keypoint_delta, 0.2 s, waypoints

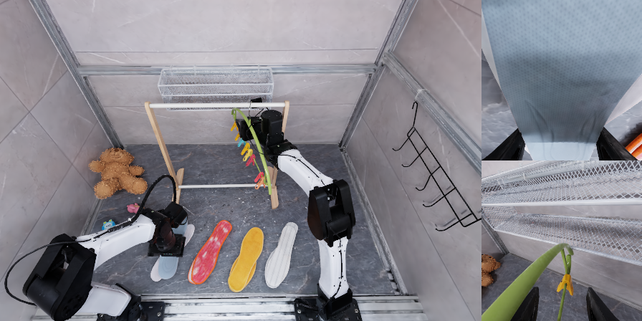R 10 586 712, -52 17 83, 85 16 50, 47. L -254 859 313, -7 100 1, 100 7 0, 66. Camera 895, 0 75 66, 100 0 0

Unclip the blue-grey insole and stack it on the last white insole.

R500500500496499498504501502 L498501497489502493498499493
